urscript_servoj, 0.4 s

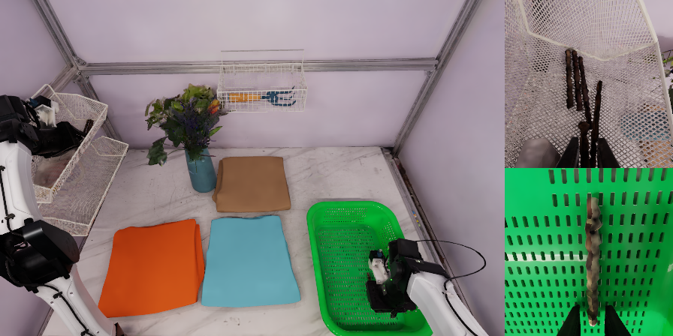R joints -13 66 30 -52 -1 -13, 152 -334 22, 3 0 -100, 0 -100 0, 19. L joints 30 120 137 -62 31 -1, 496 491 313, 77 -14 -62, 13 -92 37, 16. Camera -51 -23 807, 66 4 -75, 2 -100 -3
servoj([-0.2268, 1.1462, 0.5248, -0.9123, -0.0160, -0.2265]) # right
rq_move(203) # right
servoj([0.5173, 2.0904, 2.3961, -1.0872, 0.5400, -0.0190]) # left
rq_move(211) # left

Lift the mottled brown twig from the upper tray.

servoj([-0.2368, 1.0792, 0.5877, -1.0134, -0.0252, -0.2354]) # right
rq_move(199) # right
servoj([0.5273, 2.1240, 2.4505, -1.1267, 0.5365, -0.0024]) # left
rq_move(239) # left
